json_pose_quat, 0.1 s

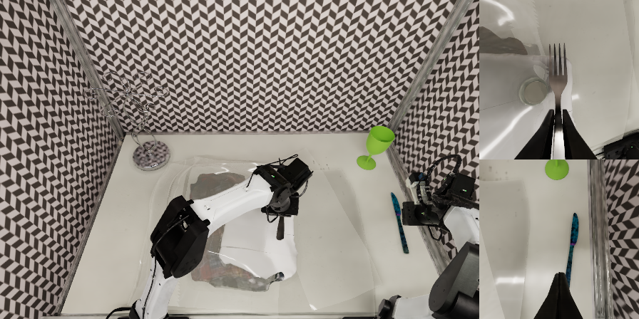R 299 -439 110, 48 -1 -88, -1 -100 1, 0. L 310 -62 114, 26 -22 -94, -18 -97 17, 11. Camera -109 67 878, 63 0 -78, 0 -100 0
{"right": {"position": [0.299, -0.439, 0.110], "rotation": [0.005, 0.969, -0.002, 0.248], "gripper": 0.000}, "left": {"position": [0.310, -0.062, 0.114], "rotation": [0.099, 0.982, -0.080, 0.138], "gripper": 0.011}}

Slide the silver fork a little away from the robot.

{"right": {"position": [0.296, -0.423, 0.091], "rotation": [0.005, 0.980, -0.008, 0.197]}, "left": {"position": [0.322, -0.029, 0.164], "rotation": [0.129, 0.973, -0.074, 0.175], "gripper": 0.000}}
